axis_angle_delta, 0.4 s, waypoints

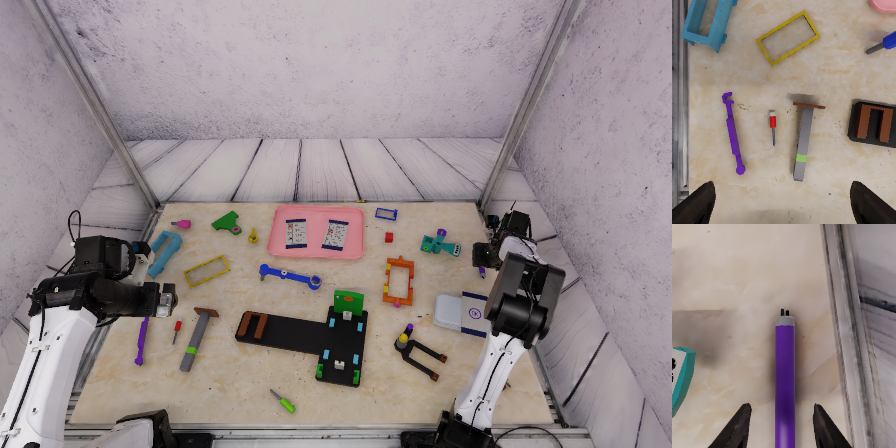R 481 -504 38, 49 -6 -87, -12 -99 0, 40. L 249 333 212, 45 0 -89, 0 -100 0, 90. Camera -133 -67 892, 66 0 -75, 0 -100 0

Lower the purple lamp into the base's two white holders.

right position: 1.2 -0.3 -2.3; rotation: -0.46 0.39 0.80 0.4; gripper: 4.0
left position: 0.0 0.0 0.0; rotation: 0.43 -0.17 0.89 0.1
